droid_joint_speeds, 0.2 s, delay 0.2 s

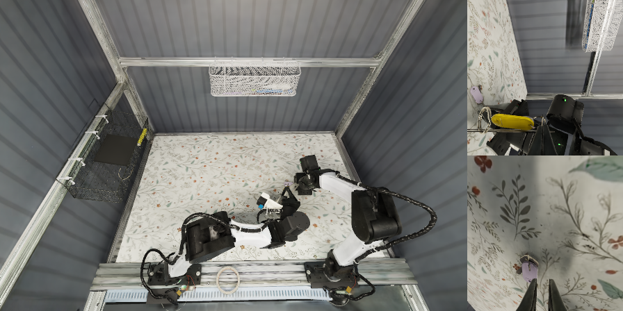R joints 9 98 57 -28 -2 98, 362 -238 34, 35 9 -93, -94 -1 -35, 12. L joints -77 118 72 34 -67 -97, 265 -141 188, 98 -16 -8, 7 -8 99, 2. Camera -104 78 900, 61 -1 -79, -2 -100 0

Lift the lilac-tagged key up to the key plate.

[0.00, 0.04, 0.01, 0.05, 0.00, 0.00, 0.86, 0.00, 0.00, 0.00, 0.00, 0.00, 0.00, 1.00]
